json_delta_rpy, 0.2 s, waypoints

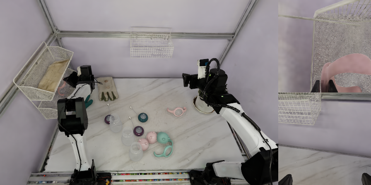R 430 -226 342, 95 17 -27, 18 -98 0, 93. L 508 500 223, 33 92 -23, 8 -27 -96, 10. Camera -143 82 870, 65 -3 -76, -2 -100 2

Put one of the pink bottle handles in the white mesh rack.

{"right": {"position": {"x": -0.1, "y": 0.2, "z": 0.2}}, "left": {"position": {"x": -1.5, "y": -1.9, "z": 4.4}, "rotation": {"roll": -0.7, "pitch": -2.0, "yaw": -1.4}, "grip": 0.00}}
